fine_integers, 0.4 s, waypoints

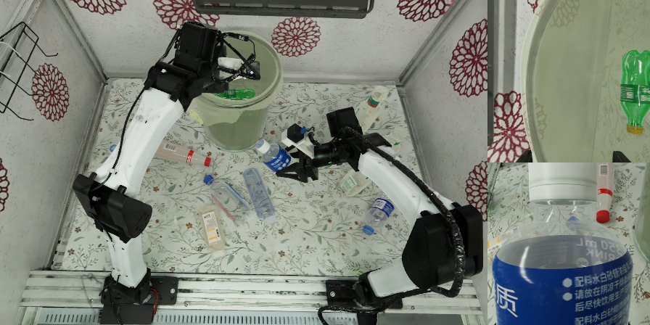R 311 -72 175, 1 86 -51, 97 -13 -20, 59. L 516 92 317, 77 -27 -58, -61 -6 -79, 54. Camera -25 38 860, 44 -1 -90, 1 -100 2
31059,-7239,17478,-17367,-13632,-7919,5871,51604,9157,31747,-16801,18059,-11259,5351

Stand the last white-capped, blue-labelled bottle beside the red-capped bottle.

31045,-7216,17492,-17363,-13627,-7917,4297,47066,7219,35391,-19922,16132,-15198,9314
